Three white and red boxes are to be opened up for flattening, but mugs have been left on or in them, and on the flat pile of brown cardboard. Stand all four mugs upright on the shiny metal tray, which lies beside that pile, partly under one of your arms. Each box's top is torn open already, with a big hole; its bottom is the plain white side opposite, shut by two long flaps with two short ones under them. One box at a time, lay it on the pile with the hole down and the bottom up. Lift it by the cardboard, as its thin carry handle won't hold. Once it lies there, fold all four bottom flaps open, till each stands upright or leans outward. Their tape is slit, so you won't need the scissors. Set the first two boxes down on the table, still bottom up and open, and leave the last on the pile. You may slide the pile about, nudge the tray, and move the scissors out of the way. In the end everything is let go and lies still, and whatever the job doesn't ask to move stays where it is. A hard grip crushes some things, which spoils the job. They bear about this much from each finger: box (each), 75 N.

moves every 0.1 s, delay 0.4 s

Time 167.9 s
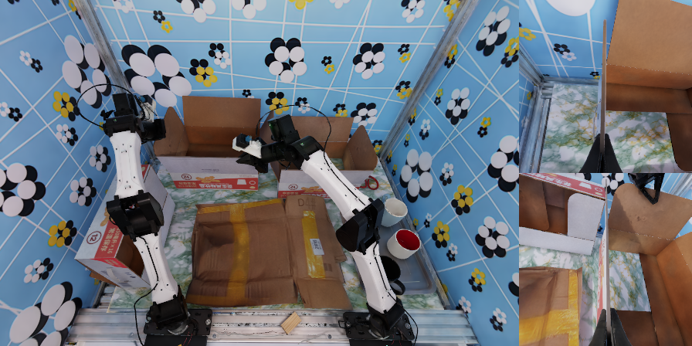C550 R482648386414547518504472596001 L412649424516566574598479498002

R492533506505497503499 L493530509503498503499
R495524499504497502499 L497520500503498503499
R497515495504498502499 L498507495503498503499
R499508494503498501499 L499499494503499503499
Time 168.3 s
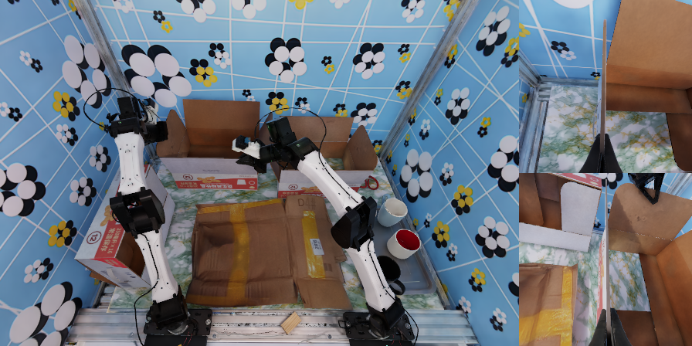C550 R481657391414548518504472596001 L411659429516567572597478499002

R500509493502498500499 L500501492500499502499
R499507493 L500501493
R499505493 L500500493
R499502493501498499531 L499498492499499502540
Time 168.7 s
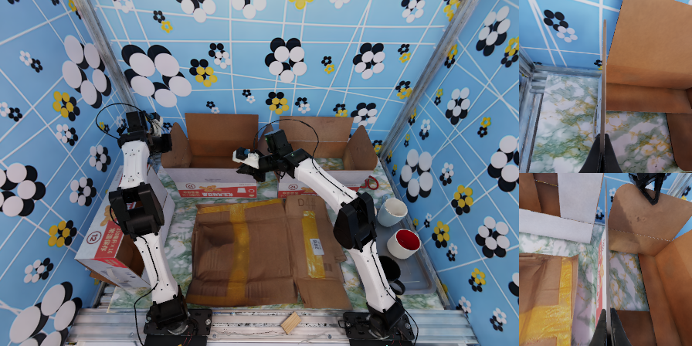C550 R481667391414549516503474596001 L410670428516569571597477500002

R499502493500498499531 L499499492499499501540
R497499491500496501521 L500500492498500502540
R494492490502494503500 L501506493497501503515
R494489491502494504500 L501512493496502503508
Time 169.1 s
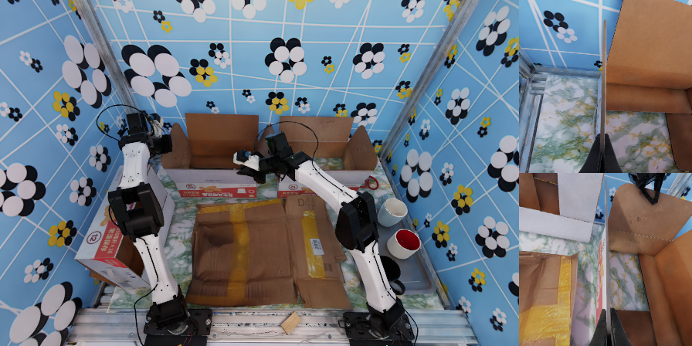C550 R482670391415549519505473596011 L410670428516568572597477501015

R494487492503495504500 L500513494496502503500
R495487494503495504500 L500508496497502502500
R496488496503496503500 L500502498
R497491494502497503500
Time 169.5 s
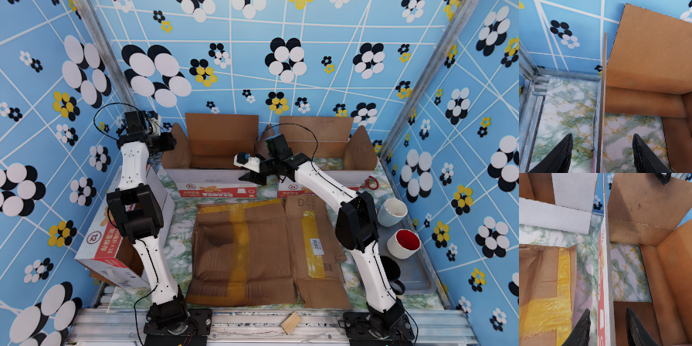C550 R483673391417552519506475597031 L410668428514566573597477502055

R498495492
R498497493 L500498501
R497498495 L500497501
R496500498 L500497502
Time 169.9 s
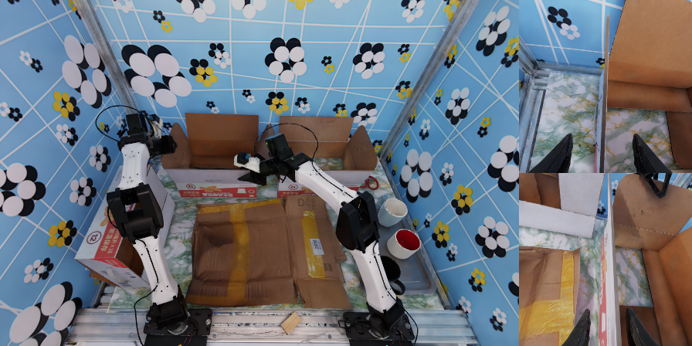C550 R482671390415550516503474596031 L410671426514569571598478502055

R498503499 L500497502
R499504499 L500498502
R500503500
L500502500
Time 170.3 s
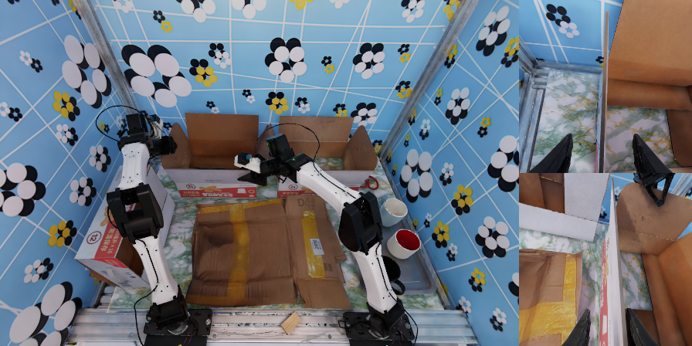C550 R482669388414548516502472596031 L410671426514570570598479501055

L500502500
L501503500
L501502500
L501502500
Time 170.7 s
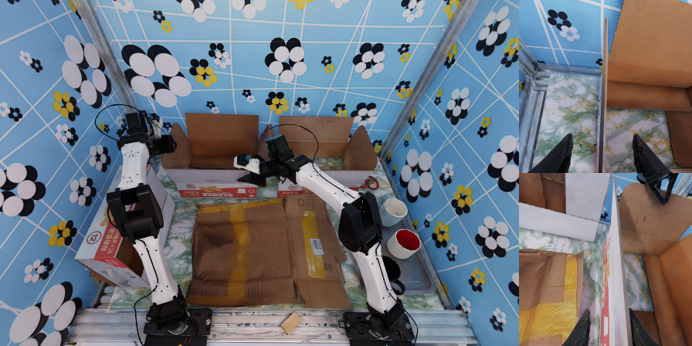C550 R482670388414548515502472596031 L410669426514569571598479501055

L500502500
L500502500
R505493498499501498500 L501495494498500499500
R510485495497501497500 L502487488496500498500
R516472493497500497500 L502474482494500498500
R520457493497500498500 L502462478494501498500
R523455495500501499500 L500463481497500502500
R527461497501503500500 L498477484497500505500
R542478493499506499500 L498491479496498514500
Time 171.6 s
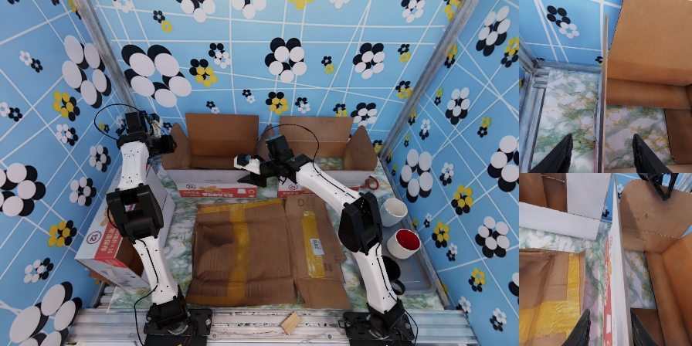C550 R483669386415551514501476597032 L411666424514570570598478502055

R553491489498509498500 L498485474498496523500
R569504482493511495508 L502474461500495533500
R576505480493513495508 L507460455503496541500
R580506477491514494508 L502460449505496546500
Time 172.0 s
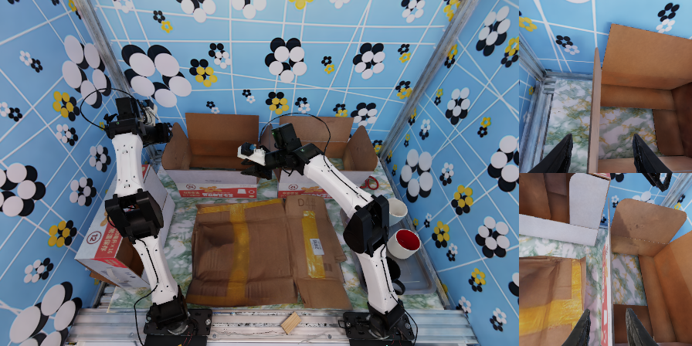C550 R489654384415550517504474596031 L411653421511569571598482501055

R581509473489514493500 L494468447505495549500
R580511470488514492506 L485483444503494549500
R580515467487513492505 L481490445502493549500
R580517465486512491507 L480494444502493548500
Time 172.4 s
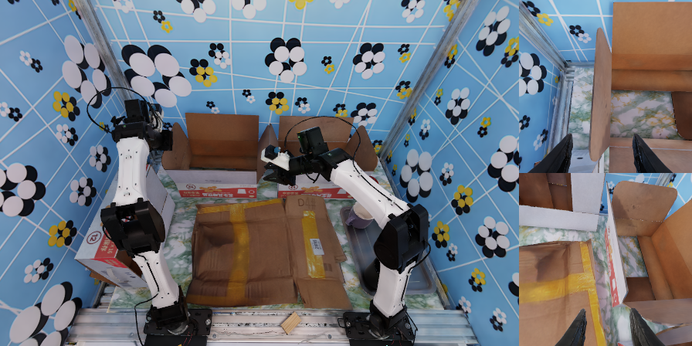C550 R512655376420555524516481597041 L417646406489571570599514501055

R580517464486511491500 L481492443503493548500
R577517462486509492506 L482492442503493548500
R576517458485508493500 L481491441503492548500
R570516459485507494506 L481491440503492548496
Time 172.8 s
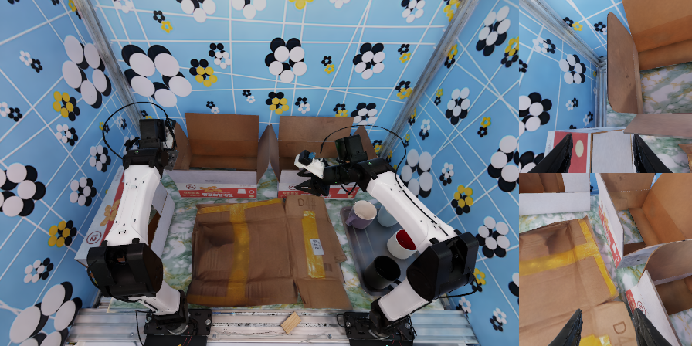C550 R539654367428562531532489594049 L416646386460559570583555501055

R564513460486506496500 L483492438502492547500
R548510472489505498500 L485493441502492543500
R535505483493505500500 L488492445502493540500
R516502491496501502500 L492500460501495527500
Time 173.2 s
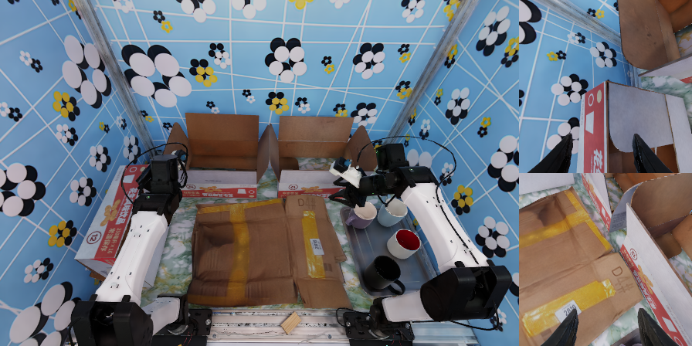C550 R566656359440570537547493588056 L414649366438536570550586500054

R505500494498499502500 L496508473500498516500
R500499495498497502500 L497503486501498508500
R498499496498498503500 L498504494500499504500
R498499496498498503500 L498501498
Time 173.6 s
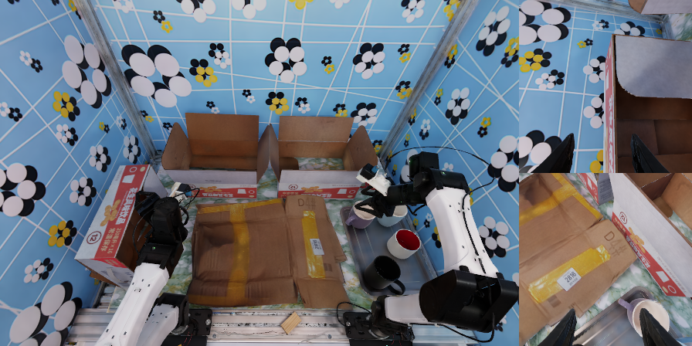C550 R580658353446575538555497584058 L412652348429509570513599501052

R499499497498498503500 L499501498
R499499498498498503500 L499502499
L499503499
L499503499
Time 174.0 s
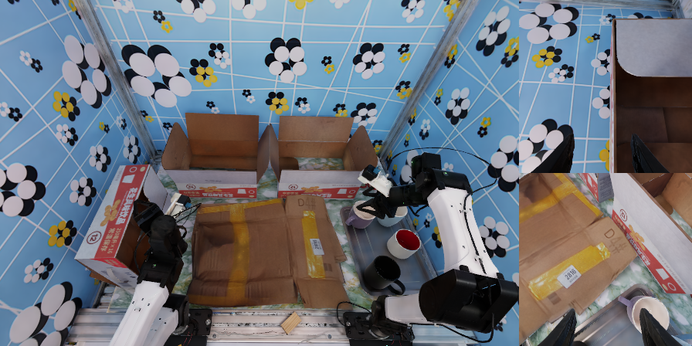C550 R581658353446575537554497584058 L412653345429504570507600501052

R499502501 L499502499
hold
hold
hold
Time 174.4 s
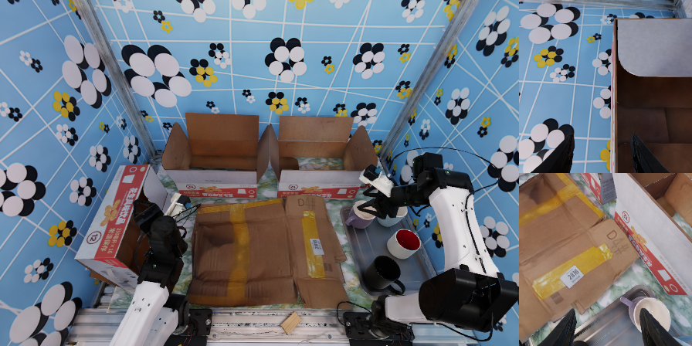C550 R580657352443574536553499585058 L412653345428503570507600502052

hold
hold
L497502507501501499500
L495504514503503498500
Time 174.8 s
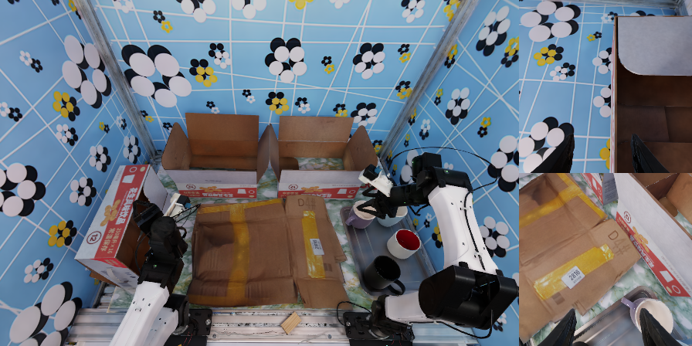C550 R580658352443574535552500585058 L411653345428503569507600502052

L487506519502506499493
L480505520501508500493
L477500515502507500482
L480497512502506500485
L487498507502504500480
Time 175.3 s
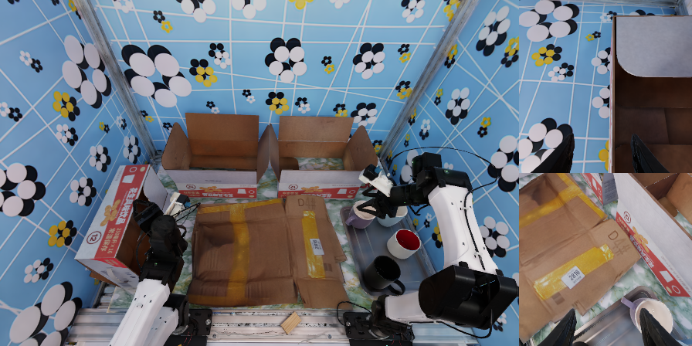C550 R580658352443574535552500585058 L409655347427504568507600501049

L492499503501502500487
L496497502501501500475
L497498501500501500481
L498498501500501500495
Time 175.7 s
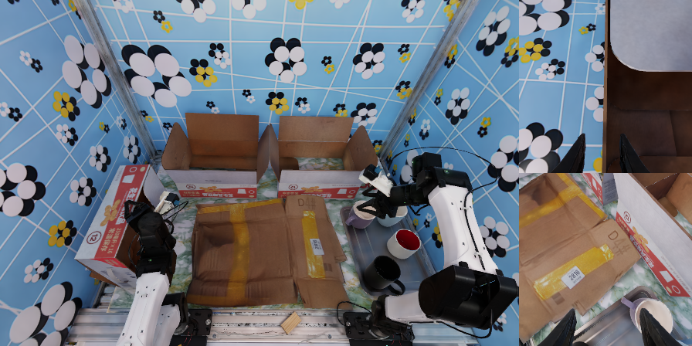C550 R580658352443574535552500585058 L400657349427505568507600501025

L498498501
L499492500499501498500
L499486499497500498500
L500473500499500498498
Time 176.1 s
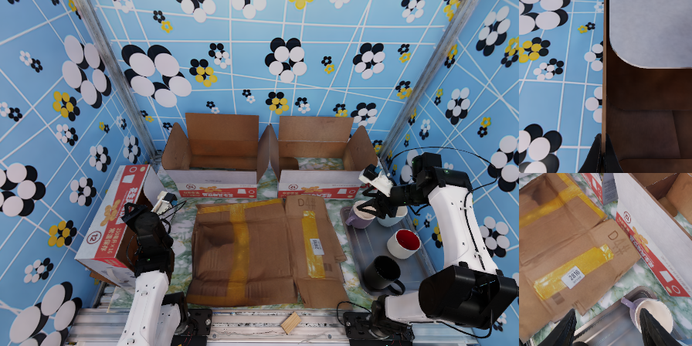C550 R580658352443574535552500585058 L399657349427505568507600500003

L501462501502501499498
L501466501504501500498
L501473500505501500498
L501482500505501500498
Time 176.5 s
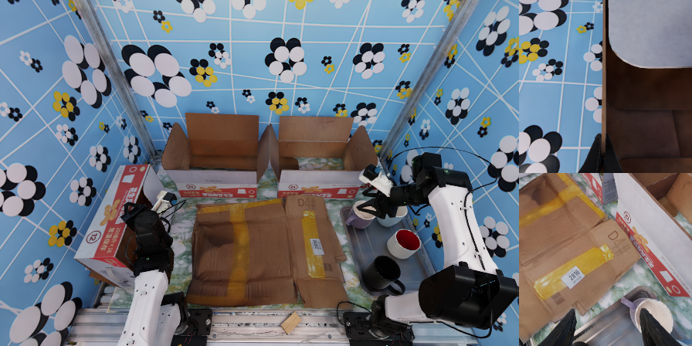C550 R580658352443574535552500585058 L399655349427508568508600497003

L501484500505501500498
L500482500506501500498
L500481500506501500498
L501482500506501500498
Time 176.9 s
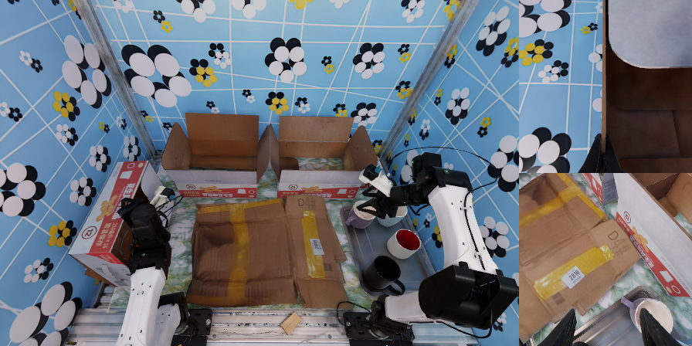C550 R580658352443574535552500585058 L399652349427509568508600495003

L501484500505501500498
L501492500503501500498
L500498501
hold
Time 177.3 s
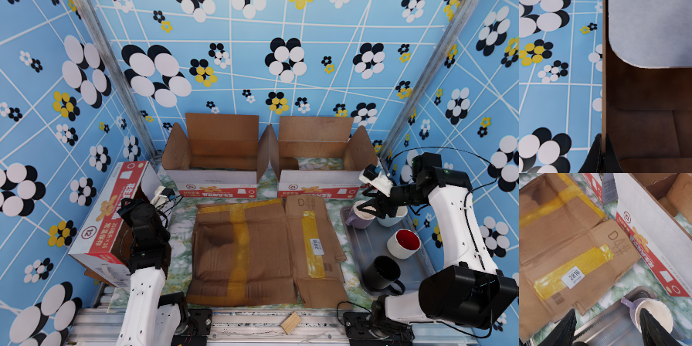C550 R580658352443574535552500585058 L399649349427507568508600498003

hold
hold
hold
hold
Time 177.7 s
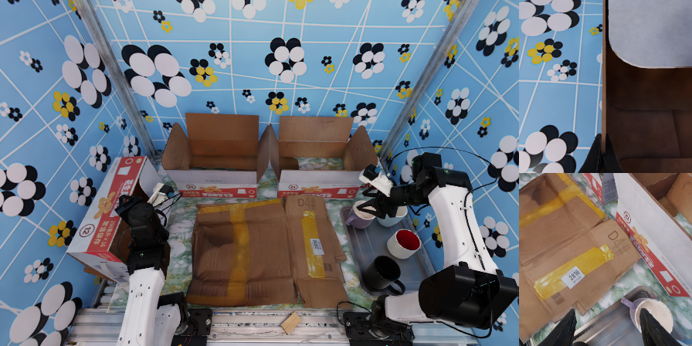C550 R580658352443574535552500585058 L400647349428506569508600500003

hold
hold
hold
hold
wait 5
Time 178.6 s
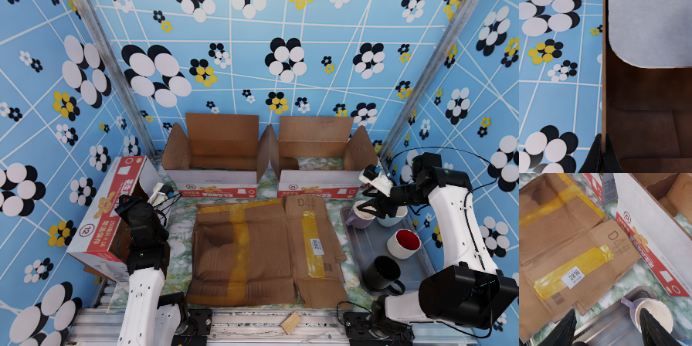C550 R580658352443574535552500585058 L399647349428505569508600501003

L501496496497500500498
L502491493494500499498
L504474487492500499498
L505458481491500500498
L507444477492501500498
L509442476491501500498
L515446478491504502498
L521450479491506503498
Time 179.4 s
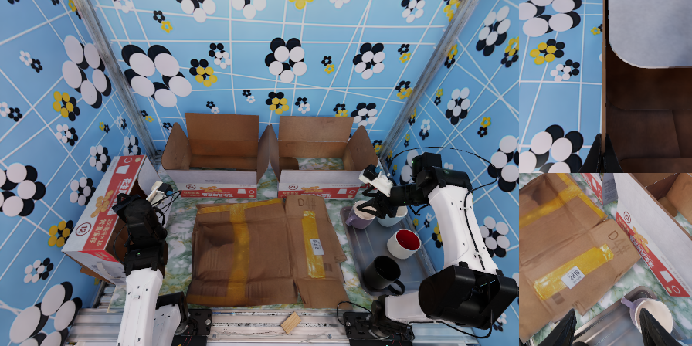C550 R580658352443574535552500585058 L400638347428507569508600499003

L529459485491510505498
L534462487492511507498
L539467488494512509498
L541470489496512510498
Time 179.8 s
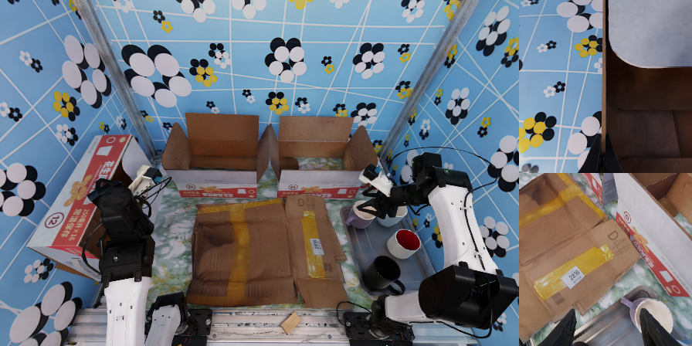C550 R580658352443574535552500585058 L404611339430501572506600504003

L542474492497513510498
L542477493498513510498
L548479495501516510498
L555479497504520510498
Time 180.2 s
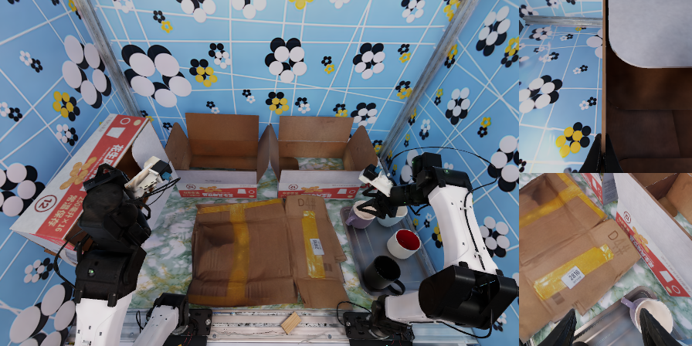C550 R580658352443574535552500585058 L420595336447495585501600506003

L564486497507525510498
L571493498508529511498
L578504496510533512498
L582508493513537511498
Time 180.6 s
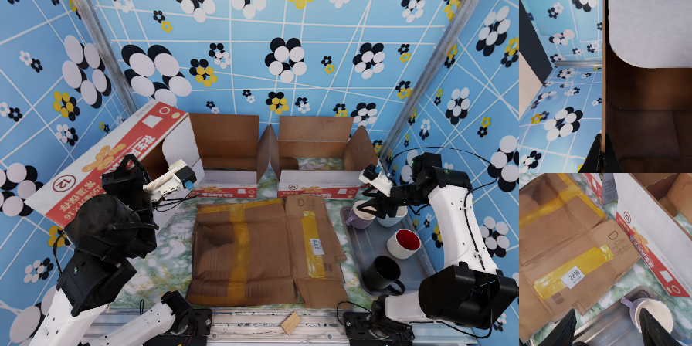C550 R580658352443574535552500585058 L439587335474489596496599511003

L587518489515541511498
L589522484517543510498
L587526478519545508498
L585527474521546505498
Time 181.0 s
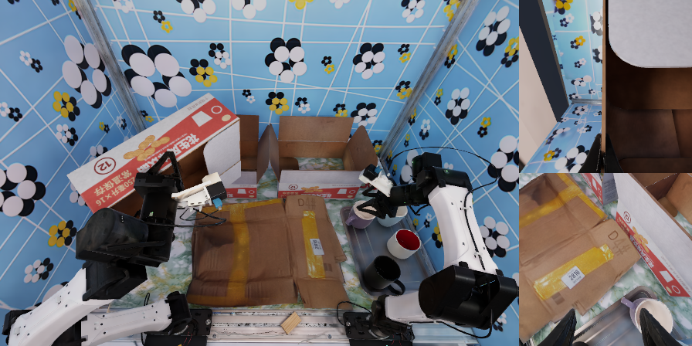C550 R580658352443574535552500585058 L458587335501481598495598519003

L576530473521544504498
L567529474520540502498
L549534480518530499498
L533538485517521497498
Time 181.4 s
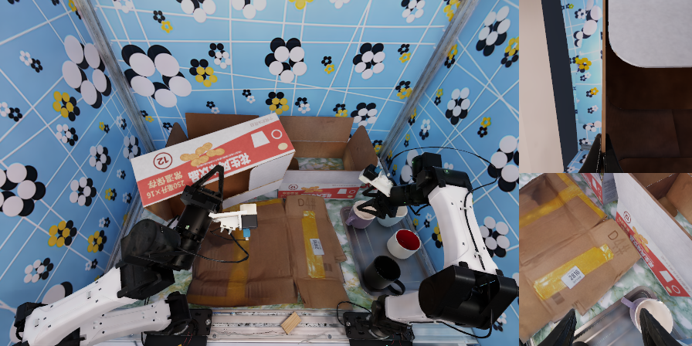C550 R580658352443574535553500585058 L486598332544470584495593536003

L513543490515512495498
L500540494514505493498
L496534497511503494498
L496527498509502495498
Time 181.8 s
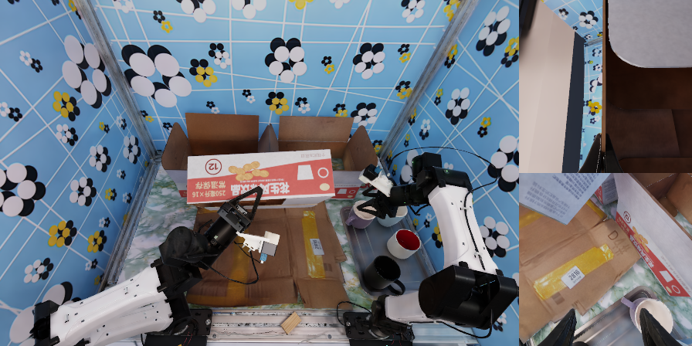C550 R580658352443574535553500585058 L502612330567464565502588547003

L496519499507501496498
L497517499506501496498
L497515500505501498498
L498515501504501499498
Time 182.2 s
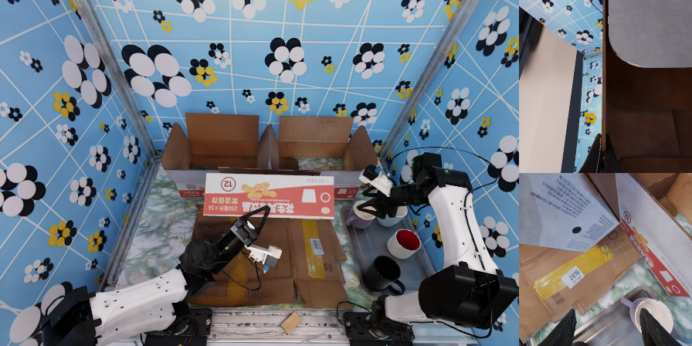C550 R580658352443574535553500585058 L506634333571462559503586552003

L498513498502500501498
L500512495500499502498
L498510489
L496510486501498500498
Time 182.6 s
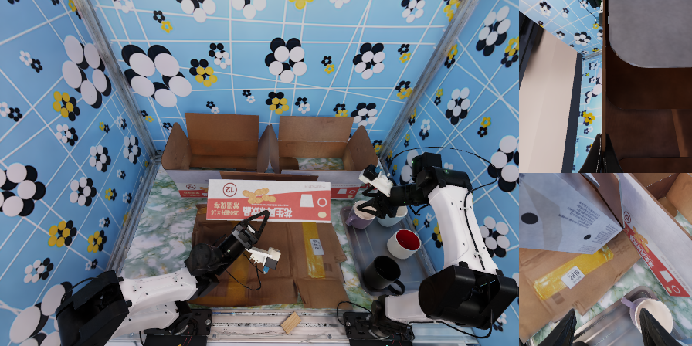C550 R580658352443574535553500585058 L506642335571461558503585553003

L495514482499497500498
L495518482497496501498
L497522484494496503514
L498527488491496505507
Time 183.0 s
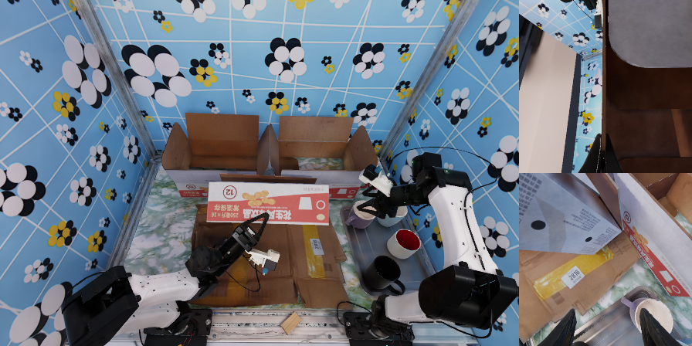C550 R580658352443574535553500585058 L505644333571460558503584554003

L499530489489495505513
L498532491487493506506
L495536490484491506517
L491538491481489505512
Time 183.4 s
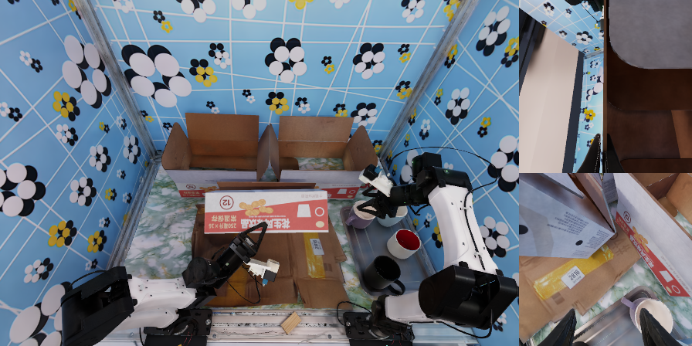C550 R580658352443574535553500585058 L505645326570459559506585552012

L491544491479488506519
L493547491478488507513
L493551491477489508521
L493552490476489509514
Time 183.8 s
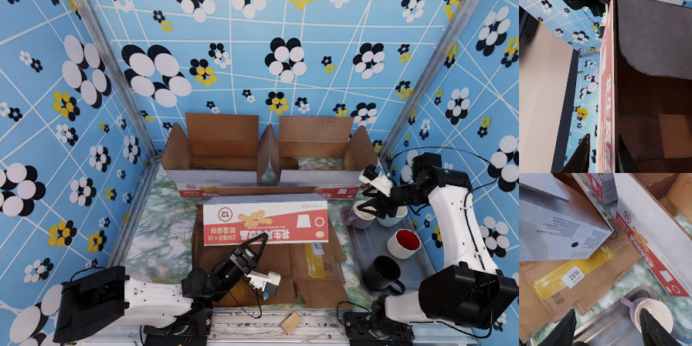C550 R580658352443574535553500585058 L504649320568464564508590543028

L493554490476490510522
L494556489477491511515
L495551492480493510518
L497546493482494510510
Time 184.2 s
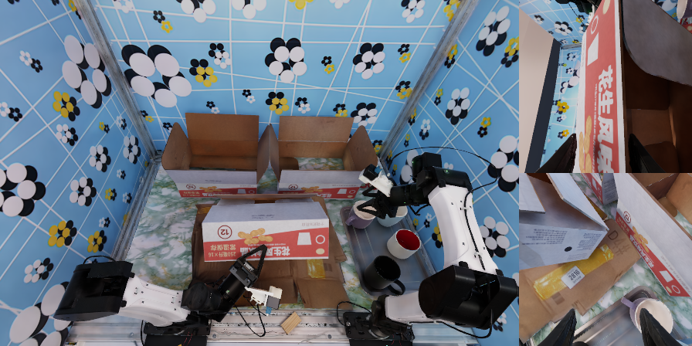C550 R580658352443574535553500585058 L504657314564478573507597523055

R492500500502499498500 L497541495484495509512
R484500501504499497500 L495543496486495510507
R467500500507496495500 L493548497486496512510
R454498498510495493500 L491551499486495513506
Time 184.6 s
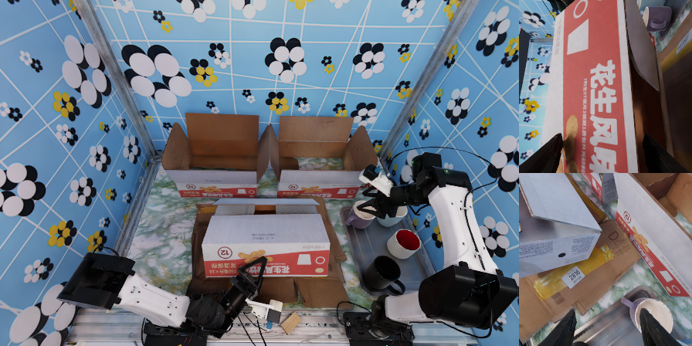C550 R580658352443574535553500585058 L505667309564495576506600502079

R442497496513493492500 L489554499484495512505
R438496497515493491500 L489556497482496510500
R436498497515492491500 L489548492485498509500
R436499498515493491500 L490538487489500507500
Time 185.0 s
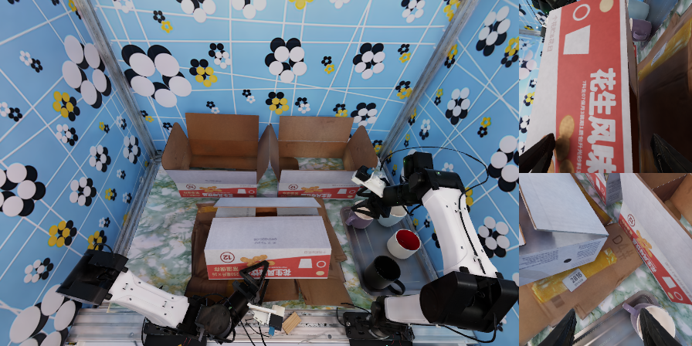C550 R571658351444575534547495588058 L506674306565507576506599485091

R436500498515492491500 L493520477497505505500
R435499498516492491500 L494506470504509502500
R439501499514491492500 L494500469507511501500
R443499500513491494500 L492500472508511500500
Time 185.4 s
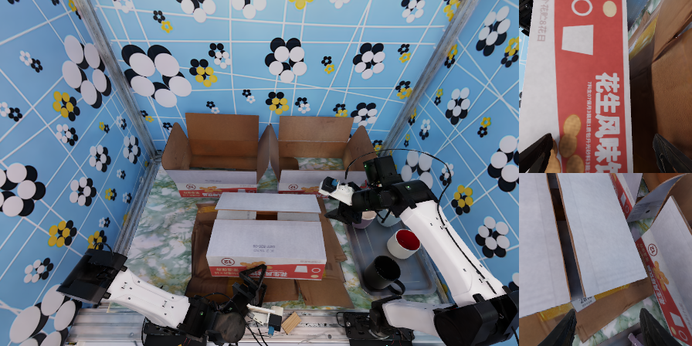C550 R548658346445576533529480594058 L505686304563522574503595469092

R455494501511493497500 L490505486508506503500
R464491499508494500500 L490508497508502505500
R478490501506497502500 L491508504507498505500
R488491504505500503500 L491509506506498506500
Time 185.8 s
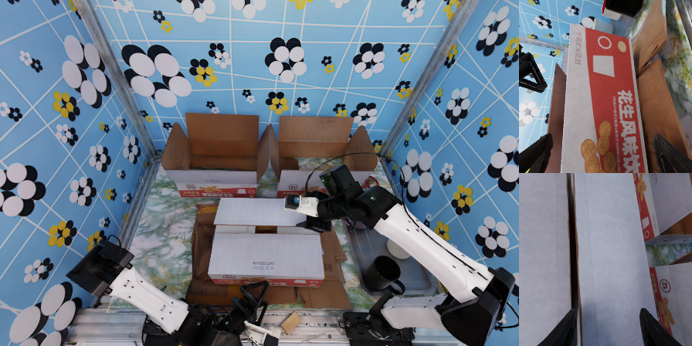C550 R529661341447579532512470595058 L506685293573521565502594467092

R494491505504501503500 L491510506506498506500
R495492505504501503500 L491510506506498507500
R494492504504501503500 L492510504506499506500
R494492504504501503500 L494507503505499505500
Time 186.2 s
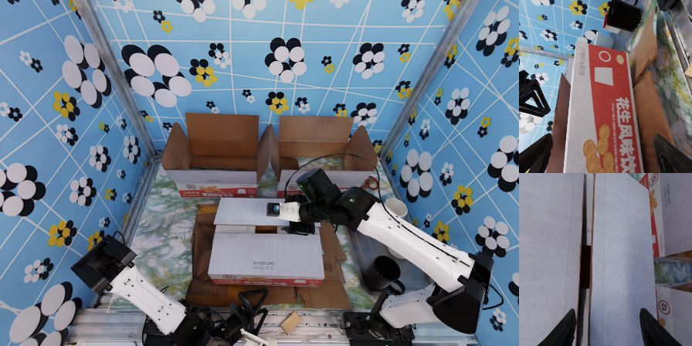C550 R519662339448579531503465594058 L506684290577518561503595468092

R495492503503500503500 L497505502503500503500
R497494503502500502500 L499501500
R498495502
R499497501
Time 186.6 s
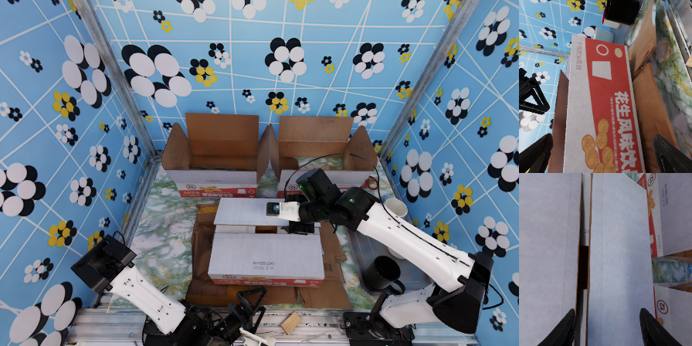C550 R518661340447579533504464593058 L504686291575519563500596472092

hold
hold
hold
R494503506508501499500 L506496496497504503500
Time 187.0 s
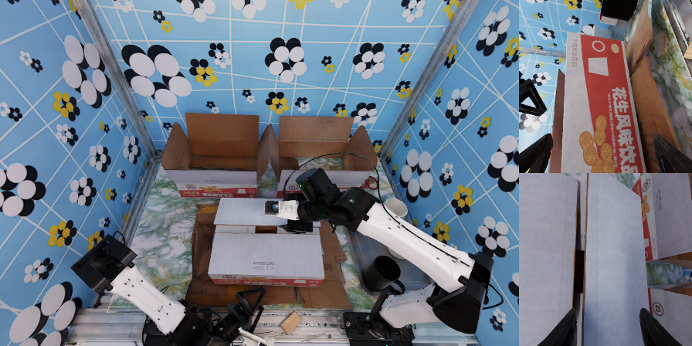C550 R517659340446577534504462592058 L503687291575519563498596474092

R488506512516502499500 L511492493494509506500
R485513511517500499500 L520480488487515507500
R488518510516498498500 L528469483480520507500
R493514513515496501500 L528463485475521506496
R495511515515494504500 L526463488471520506500
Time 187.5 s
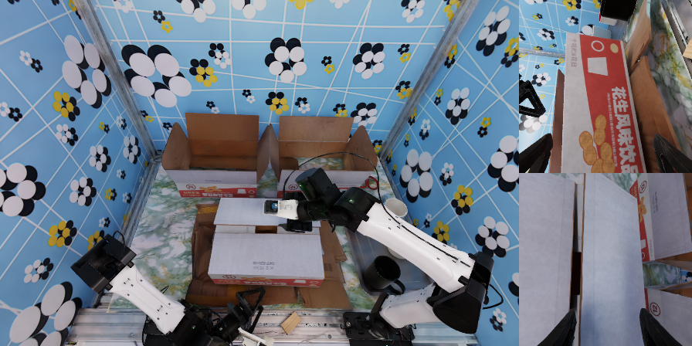C550 R515659341446575539505457590058 L504687291576521561495596473092

R500498515510494503500 L517468498468516505495
R503482515507493502500 L511470505466512505500
R502464521504493504500 L504473513465509504500
R500456524502492505500 L500474517465507503500
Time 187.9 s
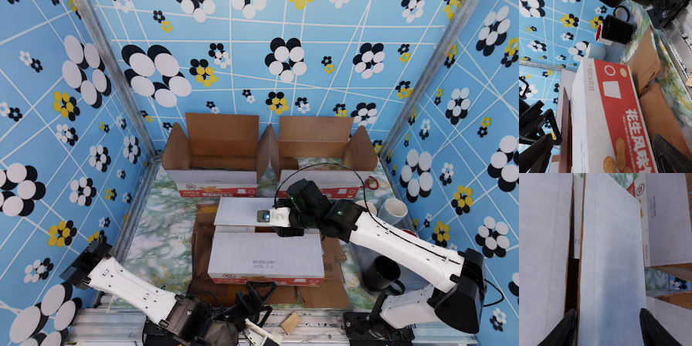C550 R512667342446572544501448585058 L512672291583532546491589454089

R498461528500491506500 L496475521465505503500
R498473527496490504500 L495477523464504503500
R498484530493489504500 L491481523463504502495
R498488533492489505500 L488484522461505501495
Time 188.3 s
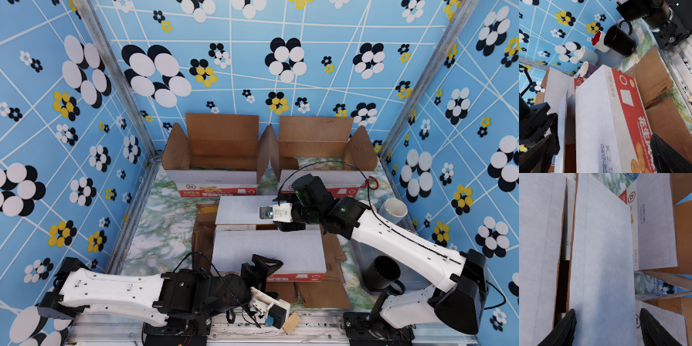C550 R513657350441565547501442581058 L513660301582544536492572431087

R499496537491490505500 L482492517459507500495
R500502539491491504500 L478497513458509499500
R501508537493494502500 L471510507459512498500
R503511533495497500500 L467518501461514497500
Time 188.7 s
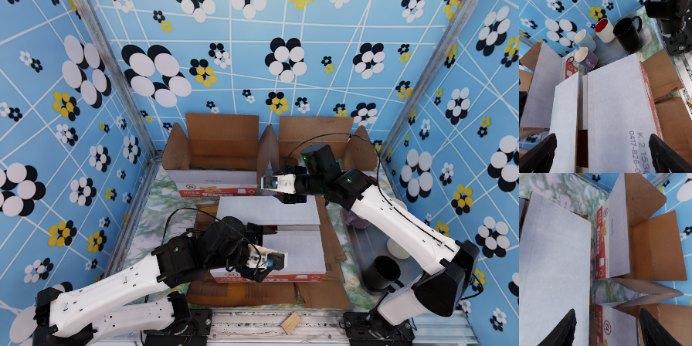C550 R512645364434560545502442582058 L509653318577557528498546411083

R502511517496497499500 L465525497464514497500
R501509505497497500500 L465527496466512497500
R500508497497496500500 L474520502475507496495
R500508496497496500500 L482512509482502496495
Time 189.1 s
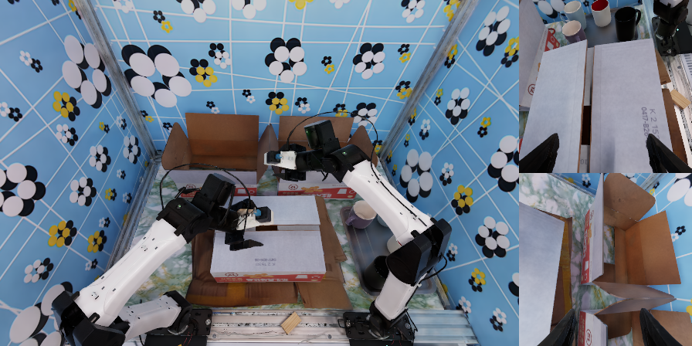C550 R513644380431559542504446584058 L498658330574567506500509400080

R501508496497497499500 L494499505491501494500
R501508497497497499500 L501491501495501493500
R501508497497498499500 L504487497497501493500
R501506499 L505487497496500493500
